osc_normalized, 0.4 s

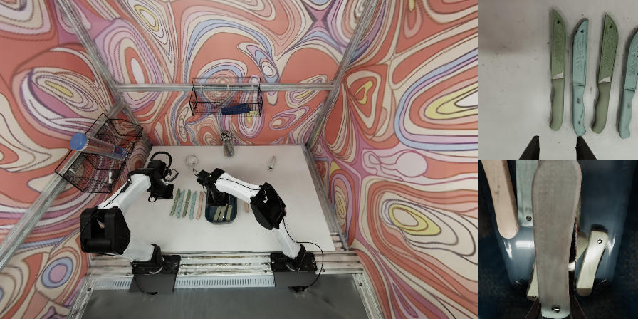R 249 29 85, -1 1 -100, -2 -100 -1, 21. L 288 296 108, 13 -1 -99, -1 -100 1, 29. Camera -120 -68 896, 64 0 -77, -1 -100 -1

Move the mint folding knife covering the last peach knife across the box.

[-0.143, -0.162, -0.154, -0.072, 0.021, -0.133, 1.00, 0.000, 0.000, 0.000, 0.000, 0.000, 0.000, 0.40]
